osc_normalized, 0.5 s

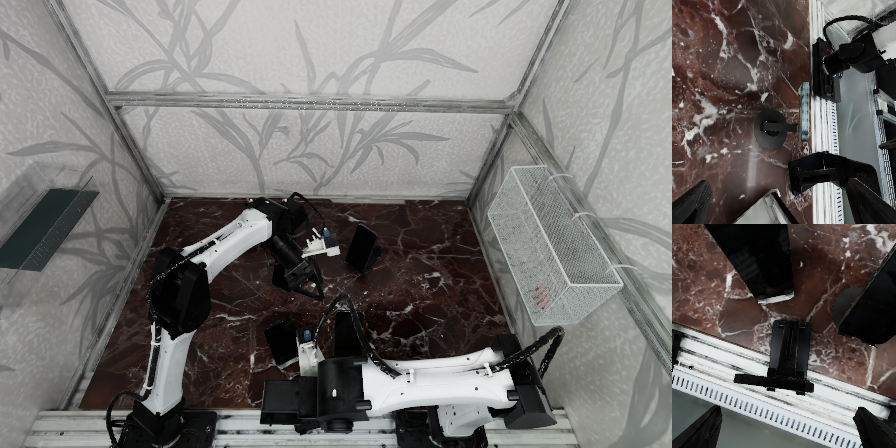R 51 -18 178, 34 18 -92, 30 -95 -8, 94. L 279 -24 170, -45 -64 -62, -79 -5 62, 95. Camera -116 -47 886, 64 -2 -77, 0 -100 2

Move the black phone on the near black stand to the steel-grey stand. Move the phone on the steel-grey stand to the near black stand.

[-0.097, 0.075, -0.032, -0.057, 0.036, -0.033, -1.00, -0.050, -0.067, -0.054, -0.001, 0.003, 0.003, -1.00]
